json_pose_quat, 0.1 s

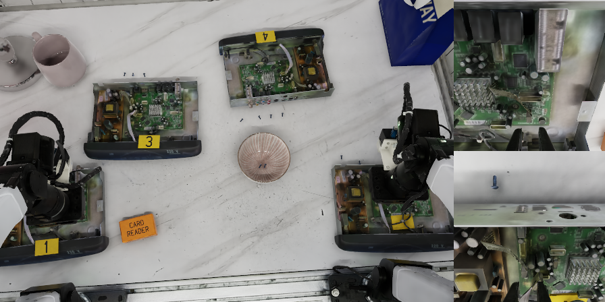R 187 -335 44, -2 0 -100, -7 -100 1, 15. L 190 312 41, -1 0 -100, 6 -100 0, 15. Camera 39 -1 833, 32 -2 -95, -7 -100 0
{"right": {"position": [0.187, -0.335, 0.044], "rotation": [0.002, 0.999, -0.037, -0.008], "gripper": 0.015}, "left": {"position": [0.190, 0.312, 0.041], "rotation": [0.001, -1.000, -0.028, 0.007], "gripper": 0.015}}

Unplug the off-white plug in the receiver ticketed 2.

{"right": {"position": [0.189, -0.333, 0.044], "rotation": [0.001, 0.999, -0.032, -0.004], "gripper": 0.016}, "left": {"position": [0.192, 0.286, 0.082], "rotation": [-0.004, -0.999, -0.012, -0.041]}}
